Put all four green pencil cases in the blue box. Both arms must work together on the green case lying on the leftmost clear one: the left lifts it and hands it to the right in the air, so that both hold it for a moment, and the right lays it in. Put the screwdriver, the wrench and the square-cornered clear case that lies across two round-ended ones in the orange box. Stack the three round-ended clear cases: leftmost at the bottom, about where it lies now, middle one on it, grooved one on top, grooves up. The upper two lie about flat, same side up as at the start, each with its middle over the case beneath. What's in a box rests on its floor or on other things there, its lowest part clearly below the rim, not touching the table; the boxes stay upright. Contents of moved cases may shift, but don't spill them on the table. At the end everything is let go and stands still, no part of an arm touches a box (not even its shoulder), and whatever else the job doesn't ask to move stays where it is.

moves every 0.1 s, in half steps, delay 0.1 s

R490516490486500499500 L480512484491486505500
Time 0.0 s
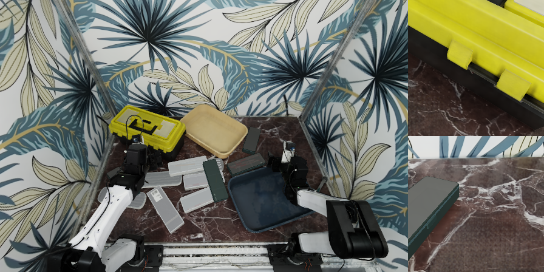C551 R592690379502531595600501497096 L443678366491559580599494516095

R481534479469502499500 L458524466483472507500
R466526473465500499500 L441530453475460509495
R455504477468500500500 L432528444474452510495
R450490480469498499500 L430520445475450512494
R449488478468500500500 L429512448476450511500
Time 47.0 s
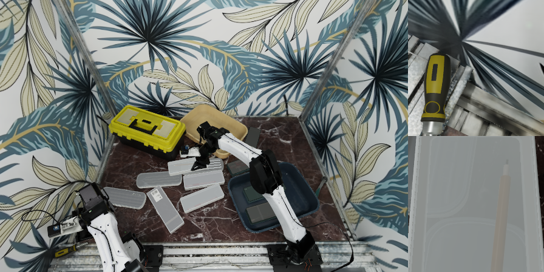C551 R486711375438577484478503598066 L385694295424563483461477589060

R503508496
R503508496
R503508496
R507490484496500497490
R512472473495500496490
R521450460492498493490
R527426450489498492490
R533400449486496496490
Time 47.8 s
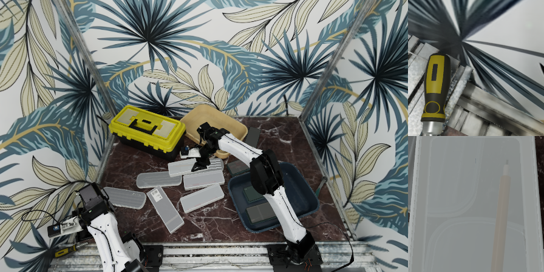C551 R487710372440578481477506597066 L385694295424563483461477589060

R537378452486492499490
R544364459486488508490
R548354466485484518490
R558364481486486524490
R568370499487492526490
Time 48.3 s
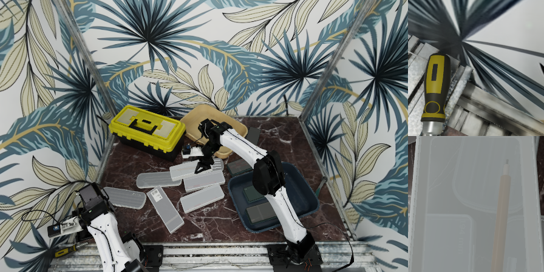C551 R492699365443576470472517595066 L385694295424563483461477589060

R569386528492502527490
R561400544498510529490
R551420554501518527490
R545434560502522524490
R540434567506526522490
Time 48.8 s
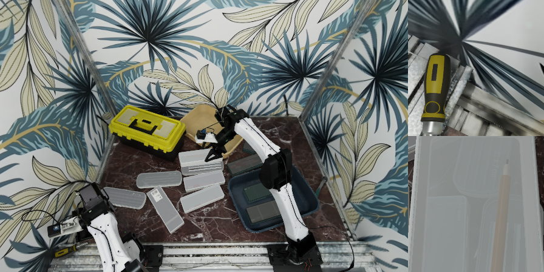C551 R503687373433568471476517596066 L385694295424563483461477589060

R538428575509532525490
R536428581513536523490
R536426585514538522490
R534416593519540521490
R533412596521542520490
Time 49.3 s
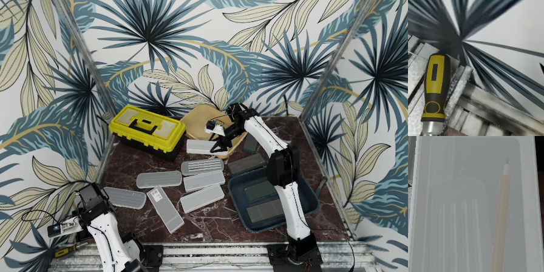C551 R511688387425564485496518598066 L385694295424563483461477589060

R534418598520546516490
R535424599521548513490
R535434604521550509490
R539440606523552503490
R542446607521556500490
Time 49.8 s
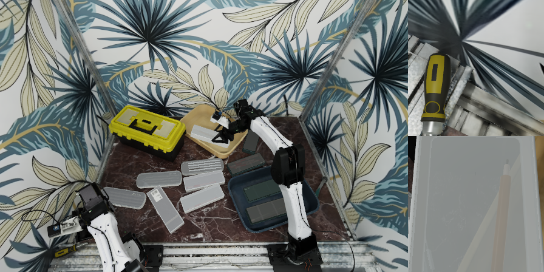C551 R515688403422562508522516596066 L385694295424563483461477589060

R546456607519558496490
R551470602516560491490
R557484601514560488490
R561502592509560483490
R562520587504560479490
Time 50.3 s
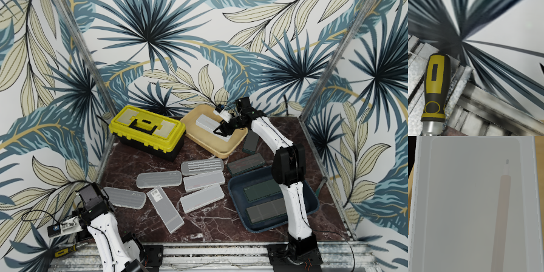C551 R521690417433567532551510585066 L385694295424563483461477589060

R562530578502558478490
R559526572501556477490
R554518564503548480490
R546510557505542484490
R532506544507530492490
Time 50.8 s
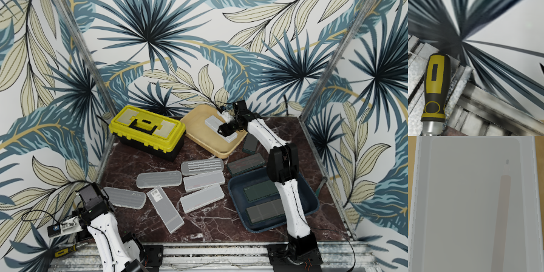C551 R530704427455578544575506566066 L385694295424563483461477589060

R519500538509522495490
R511494533512512498490
R506490531514508501490
R502486529517504502490
R502488524514504501490
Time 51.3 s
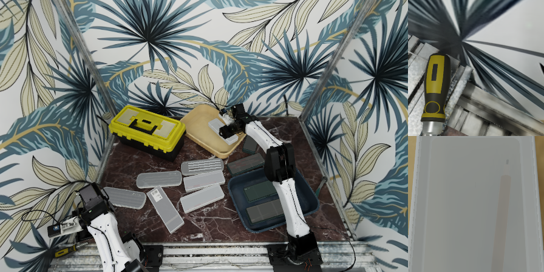C551 R533712428463581545581505559066 L385694295424563483461477589060

R502486524514504501490
R502480524514504501490
R505486520512504500490
R505488518511504499490
R508492514508504498490
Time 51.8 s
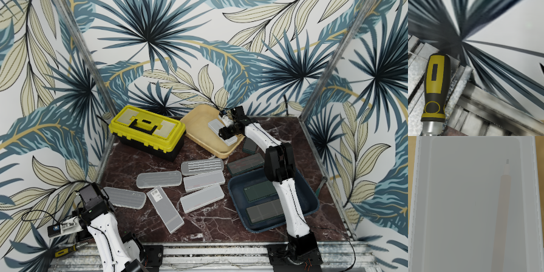C551 R532714430462579548581504558066 L385694295424563483461477589060

R508498509506504499490
R509498509
R510496506
R511494503
R511494503
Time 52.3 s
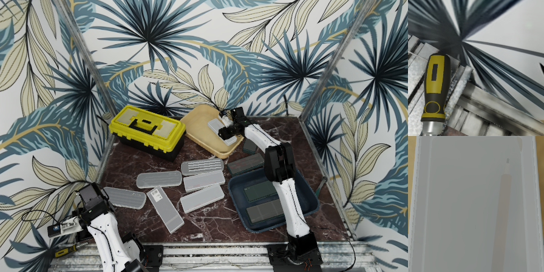C551 R532715431461578549581503558066 L385694295424563483461477589060

R511494503
R511494503
R510494501
R510494501
R508494502
R507494501
R507494501
R507494501499502498514
R507494501499502498512
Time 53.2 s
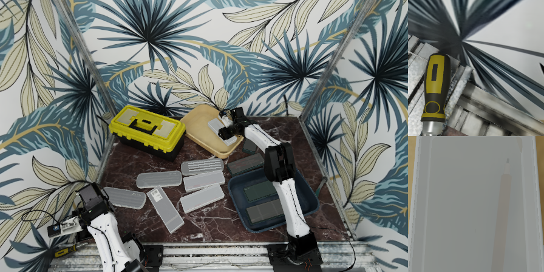C551 R532715431462578550581503558067 L385694295424563483461477589060

R507494501499502498511
R501488506
R496484509505498502500
R494482510506498503500
R496466505504498503500
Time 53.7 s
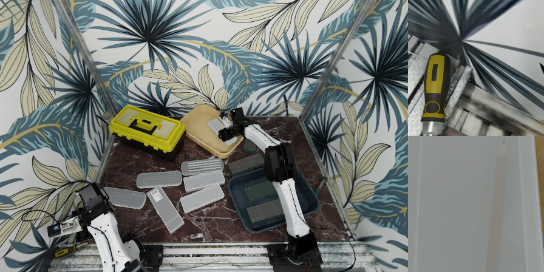C551 R533717429465580548582502557077 L385694295424563483461477589060

R498448501
R502424499505500502500
R504402500507504501500
R517392490503518496500
R529382482501532493500
R539398464493542488500
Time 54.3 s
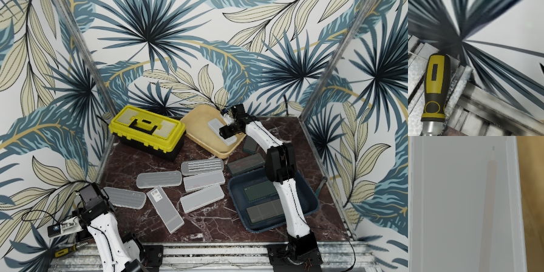C551 R535709428468582548585502553077 L385694295424563483461477589060

R540420448486548487500
R537438436480548488500
R541450426476550490500
R547448425475550491500
R550442426476550495500
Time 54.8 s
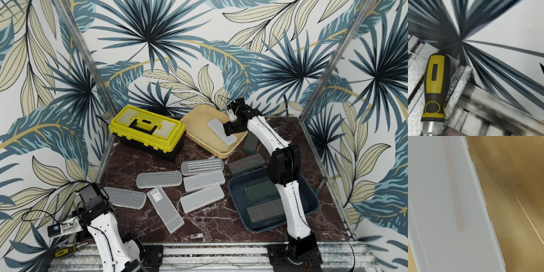C551 R542699419488589544596499528077 L385694295424563483461477589060

R550436430478550498500
R549442429478550501500
R548448434480550505500
R549456440481550506500
R546464447483544507500
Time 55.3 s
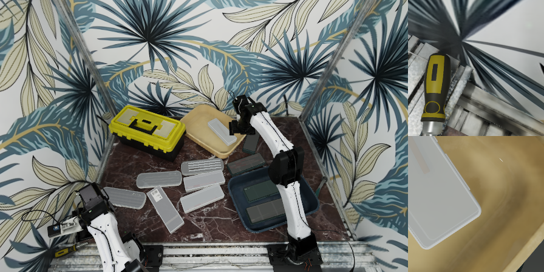C551 R549692408499595532600501499077 L385694295424563483461477589060

R544464457488540507500
R541468463491536508500
R536472466492530507500
R527478466492524507500
R522484469492520507500
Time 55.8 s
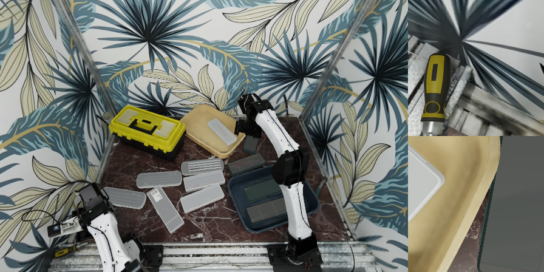C551 R556689402502597525597504477077 L385694295424563483461477589060

R519486473492516507500
R519486476494516506500
R517484477494514506500
R516484475494514506500
R516484475497512506500
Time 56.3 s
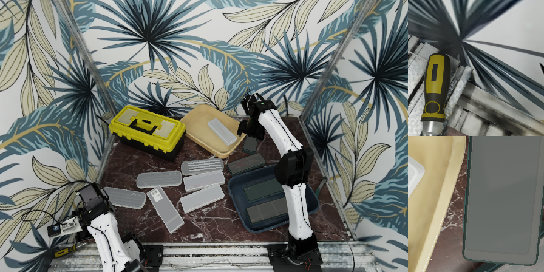C551 R559689399502598521594505467077 L385694295424563483461477589060

R518484474496512505500
R514482483497508504500
R508480493502506503500
R505482493
R505482493
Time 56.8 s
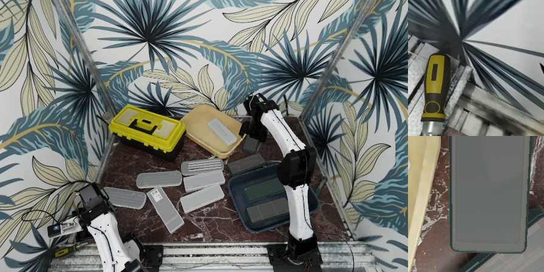C551 R561689396502598518592505462077 L385694295424563483461477589060

R503482494
R503482494
R503484494
R503490494
R503498494
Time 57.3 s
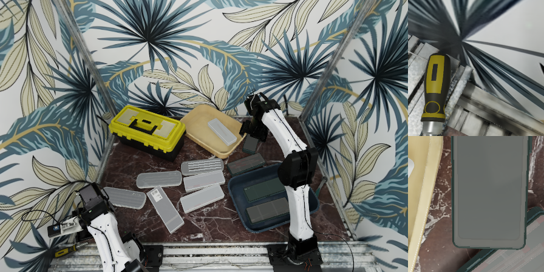C551 R561687396501598520592507461077 L385694295424563483461477589060

R503504496
R501506497
R500504500
R500504500
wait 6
R497510520511500503500 L481506499505508502500
R496518539523500503500 L463510500509518504500
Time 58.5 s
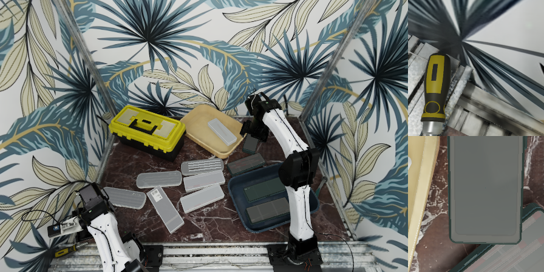C551 R561688395501598519592506461077 L385694295424563483461477589060

R501530538527502503500 L453520485508518507500
R504528539530502504500 L449518487506522510500
R504526532527502503500 L447520484501520511500
R503528530524502502500 L445520480500518512500
R500528525519500501500 L452524484500514512500
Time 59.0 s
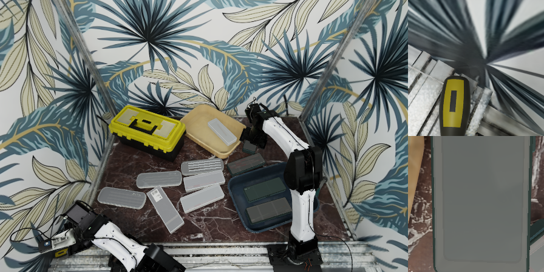C551 R563699395501597523592509461077 L378700286424562484461474588060

R498526522515500498500 L457526490500510512500
R497518520512500498500 L467526502499510510500
R499512519511500499500 L473524508499508510500
R498510517510500497500 L476516511501506511500
R498512513508500498500 L481512511501504511500
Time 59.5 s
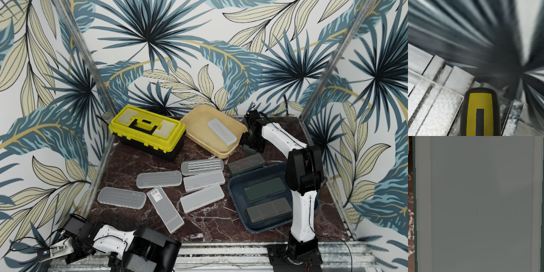C551 R563706396500597526591510461077 L375710282425564484461477589060

R498512513507500496500 L484508512503504510500
R498512513505500497500 L484506512503504510500
R499510514505500497500 L484502512503504510500
R498516513505500497500 L485502513503504510500
R498522508 L485500513503504510500
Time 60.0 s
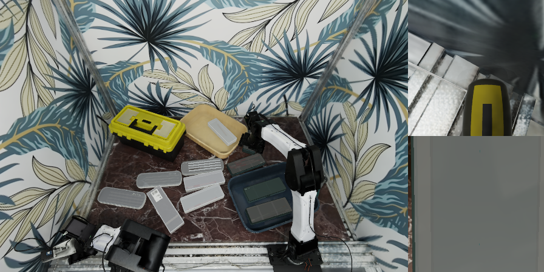C551 R562708396500596527591511461077 L374716282425564484461478590060

R498526505 L486502512503502510500
R499518507 L490504510502502508500
R499510510 L491504509501502506500
R500506512 L494504506500500504500
R499506510 L497506504
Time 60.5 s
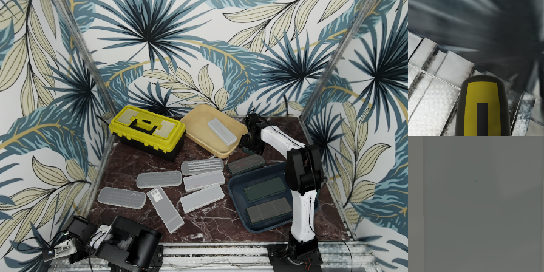C551 R563711396500596527591511461077 L373718283425564484462478590060

R500508509 L499504503
R499508507 L502506503
R503508505 L504506503
R501508502 L504506503
R500508500 L504506503
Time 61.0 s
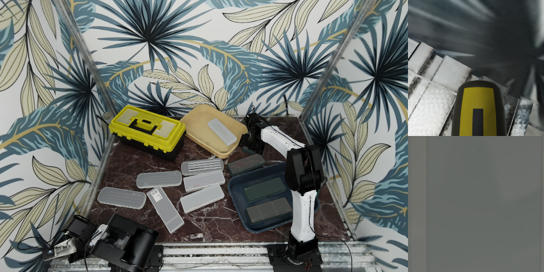C551 R563710397501596530591511461077 L372718283424563484462477590060

R500508500 L504506503
R500504500 L504506503
L504506503
L505506502
L504506503
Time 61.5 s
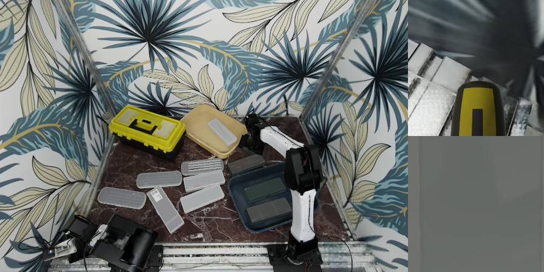C551 R563712397502596529591510461077 L372718283423562484462477590060

L504506503
L505506502
L505504502
L504504500
L504504500
L504504500
L504504500
L504504500
L503504501
L502504499
L502504499
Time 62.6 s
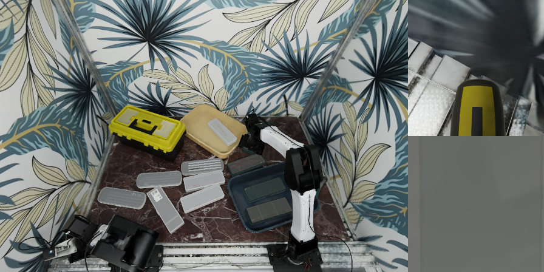C551 R563712397501596529591510461077 L372718283423562484463477590060

L502504499
L502504499
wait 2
R499500498497500499463 L501502502499502498460
R499500498497500499463 L501502502499502498460
R499502498497500499474 L498498501500502500465
R499504498497500499474 L497496499499500503480
R499504498500500500474 L497496502499500503480
